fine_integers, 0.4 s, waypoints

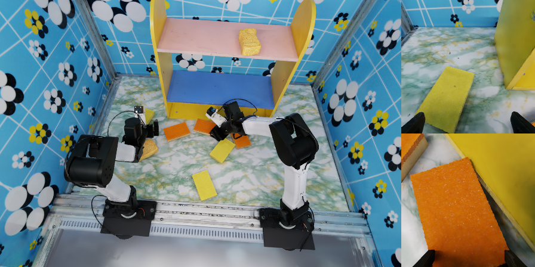R 390 -20 14, 35 49 -80, 80 -60 -1, 64. L 376 302 79, 91 4 -41, 3 -100 -1, 94. Camera -175 25 871, 53 2 -85, 6 -100 1
39002,-1961,1420,-24375,-12141,-8139,6423,37595,30217,7876,-26151,-326,-16883,9420

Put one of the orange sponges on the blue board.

33144,-3328,11116,-28276,-7482,-7645,6012,37598,30217,7880,-26150,-326,-16885,9420
